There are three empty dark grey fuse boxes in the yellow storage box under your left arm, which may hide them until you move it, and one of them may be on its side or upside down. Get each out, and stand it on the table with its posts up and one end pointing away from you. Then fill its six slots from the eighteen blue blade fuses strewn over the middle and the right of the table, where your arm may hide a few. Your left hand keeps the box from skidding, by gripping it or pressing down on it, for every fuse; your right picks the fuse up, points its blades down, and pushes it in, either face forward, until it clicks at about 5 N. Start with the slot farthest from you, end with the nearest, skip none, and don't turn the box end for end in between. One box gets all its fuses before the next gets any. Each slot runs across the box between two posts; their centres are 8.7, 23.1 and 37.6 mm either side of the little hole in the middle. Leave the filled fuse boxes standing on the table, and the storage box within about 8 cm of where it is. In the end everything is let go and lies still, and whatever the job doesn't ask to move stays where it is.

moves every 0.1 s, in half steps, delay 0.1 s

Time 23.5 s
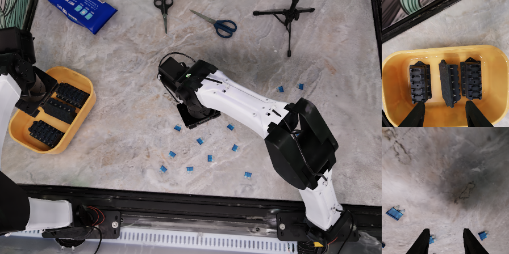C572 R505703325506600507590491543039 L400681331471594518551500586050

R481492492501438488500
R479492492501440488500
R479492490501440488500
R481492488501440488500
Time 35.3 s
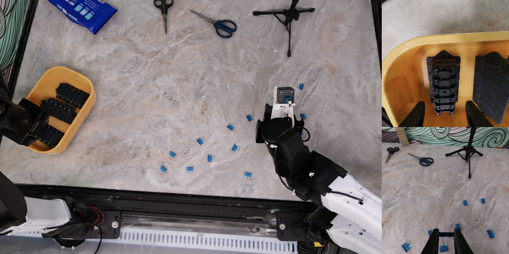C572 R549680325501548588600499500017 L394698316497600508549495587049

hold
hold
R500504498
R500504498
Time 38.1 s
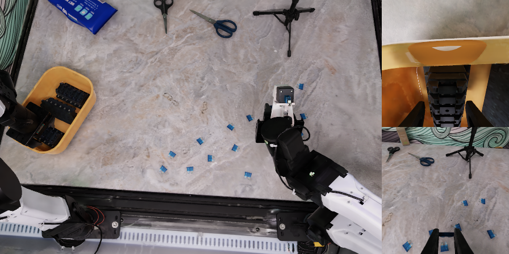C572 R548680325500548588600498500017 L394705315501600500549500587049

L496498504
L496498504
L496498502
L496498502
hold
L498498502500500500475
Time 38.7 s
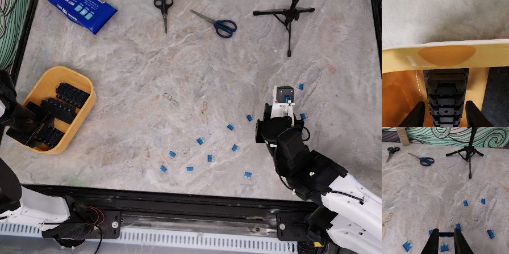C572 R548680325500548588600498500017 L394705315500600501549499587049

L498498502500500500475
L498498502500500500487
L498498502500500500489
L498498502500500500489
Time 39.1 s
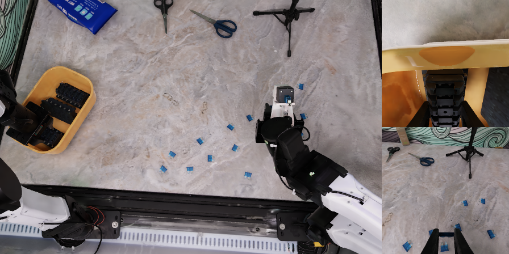C572 R548680325500548588600498500017 L394705315500600501549499587036

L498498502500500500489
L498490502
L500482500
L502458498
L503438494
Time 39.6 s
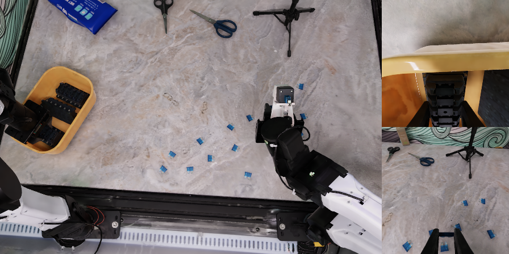C572 R548680325500548588600498500017 L393704316500600501549499587036

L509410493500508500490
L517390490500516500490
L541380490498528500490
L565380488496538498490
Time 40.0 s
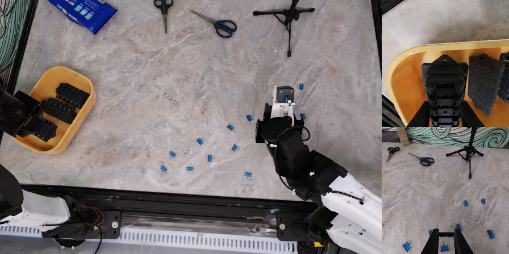C572 R548680325500548588600498500017 L393691318499600504551497586036

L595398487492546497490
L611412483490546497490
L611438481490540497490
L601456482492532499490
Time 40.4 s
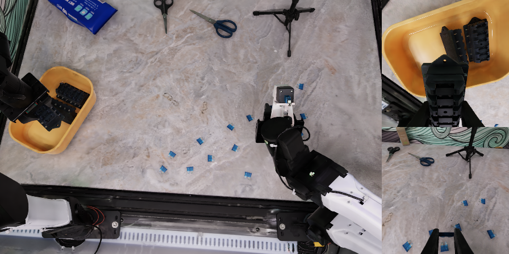C572 R548680325500548588600498500017 L407675322500600504571498571036

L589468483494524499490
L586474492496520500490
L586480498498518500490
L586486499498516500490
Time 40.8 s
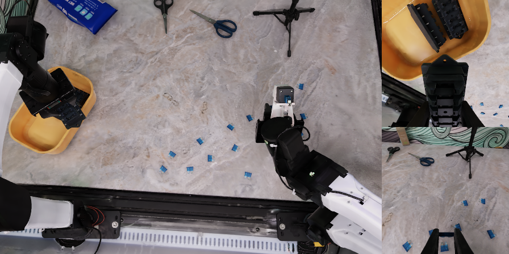C572 R548680325500548588600498500017 L423671322500600501582499557036

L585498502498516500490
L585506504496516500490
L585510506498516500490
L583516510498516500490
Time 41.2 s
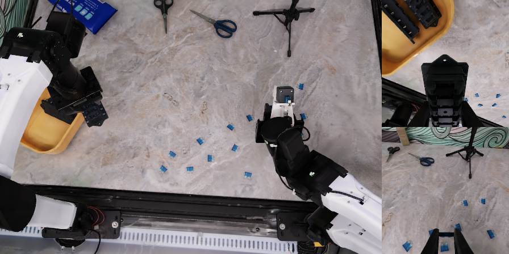C572 R548680325500548588600498500017 L438671323500600501589499545036

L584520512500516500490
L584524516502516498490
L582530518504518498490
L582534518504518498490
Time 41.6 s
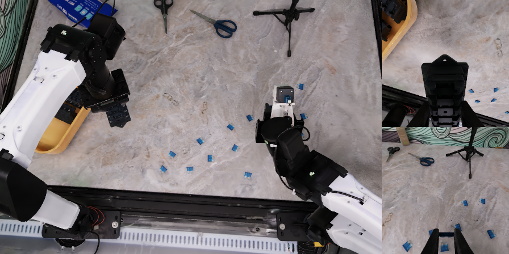C572 R548680325500548588600498500017 L452674324500600498594501533036

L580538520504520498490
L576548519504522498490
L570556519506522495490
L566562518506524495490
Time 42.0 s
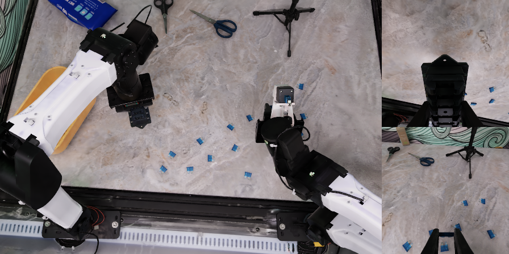C572 R548680325500548588600498500017 L464681326499600498598501521036

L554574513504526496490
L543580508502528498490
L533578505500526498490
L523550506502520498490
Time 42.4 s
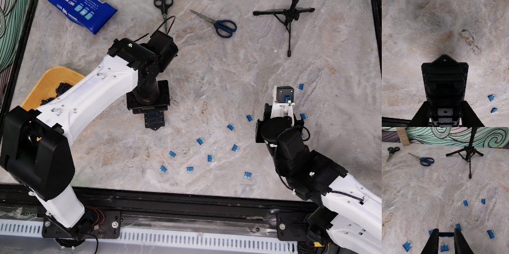C572 R548680325500548588600498500017 L472692328500600499600501509036

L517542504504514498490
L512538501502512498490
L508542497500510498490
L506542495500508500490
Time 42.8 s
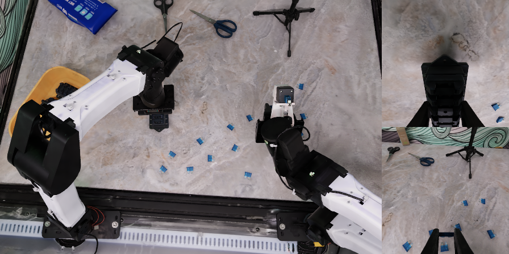C572 R548680325500548588600498500017 L474698329500600500600500503036

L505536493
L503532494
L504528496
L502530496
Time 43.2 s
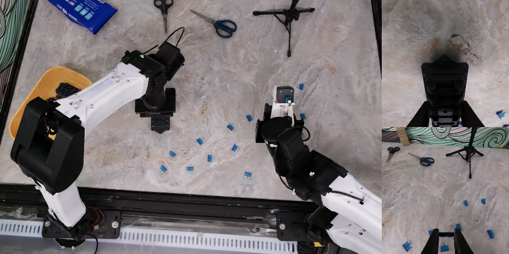C572 R548680325500548588600498500017 L474702329501600501600499501036

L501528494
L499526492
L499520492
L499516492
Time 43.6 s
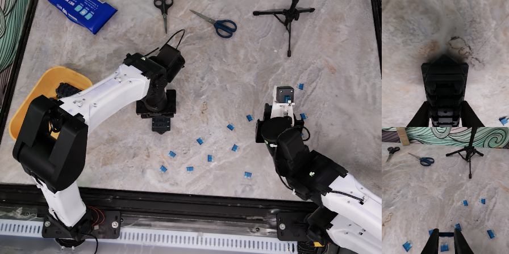C572 R548680325500548588600498500017 L474705329501600501600499501036

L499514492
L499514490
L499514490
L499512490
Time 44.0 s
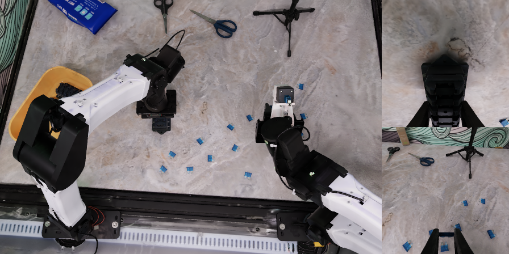C572 R548680325500548588600498500017 L475706329501600501600499501036

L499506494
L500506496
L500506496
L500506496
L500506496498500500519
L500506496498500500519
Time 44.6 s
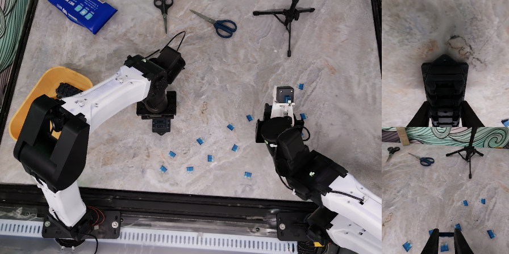C572 R548680325500548588600498500017 L475706329501600501600499500038

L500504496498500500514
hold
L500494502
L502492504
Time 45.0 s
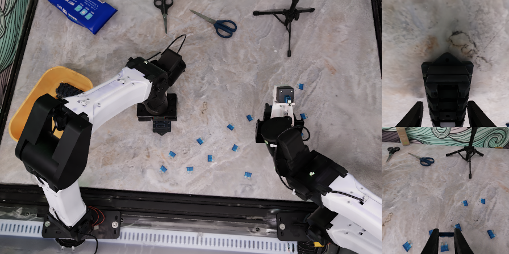C572 R548680325500548588600498500017 L474708328500600499600500500054

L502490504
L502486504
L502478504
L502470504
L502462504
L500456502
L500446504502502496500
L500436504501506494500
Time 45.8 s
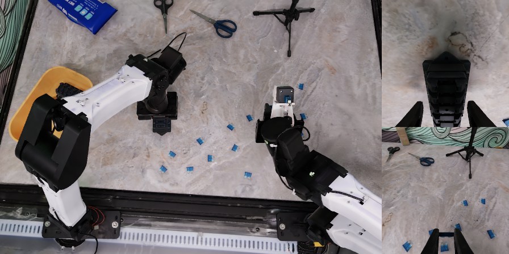C572 R548680325500548588600498500017 L474706328499600499600501500054

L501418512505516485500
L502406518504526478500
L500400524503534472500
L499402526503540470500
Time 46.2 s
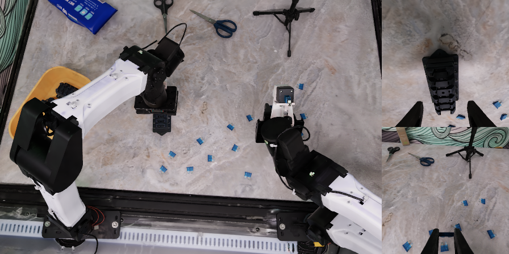C572 R548680325500548588600498500017 L475697330505600500599495491054

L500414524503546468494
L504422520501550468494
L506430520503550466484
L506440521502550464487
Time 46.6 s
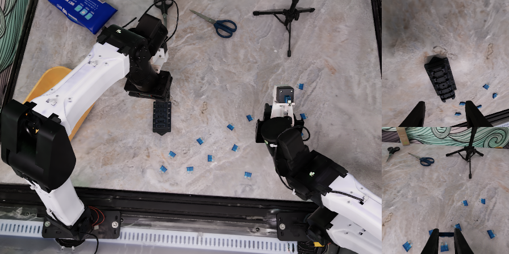C572 R548680325500548588600498500017 L475687336519598499594482471046

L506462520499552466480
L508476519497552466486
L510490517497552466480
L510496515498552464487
